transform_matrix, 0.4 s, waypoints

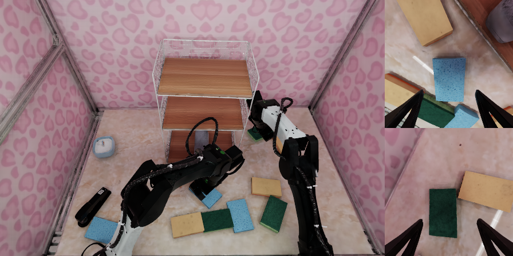R 555 -276 65, 32 -40 -86, -89 -45 -12, 93. L 275 8 66, 15 14 -98, 69 -72 0, 93. Camera -111 55 885, 64 0 -77, 0 -100 -1
right matrix: 0.336 -0.887 0.317 0.555 -0.800 -0.446 -0.401 -0.276 0.497 -0.119 -0.860 0.065; gripper: 0.093
left matrix: 0.706 0.692 0.151 0.275 0.677 -0.722 0.142 0.008 0.207 0.002 -0.978 0.066; gripper: 0.093

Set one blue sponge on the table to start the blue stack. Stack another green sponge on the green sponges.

right matrix: 0.325 -0.885 0.334 0.585 -0.803 -0.445 -0.398 -0.272 0.500 -0.139 -0.855 0.036; gripper: 0.094
left matrix: 0.703 0.692 0.165 0.278 0.680 -0.722 0.130 0.005 0.209 0.021 -0.978 0.032; gripper: 0.094
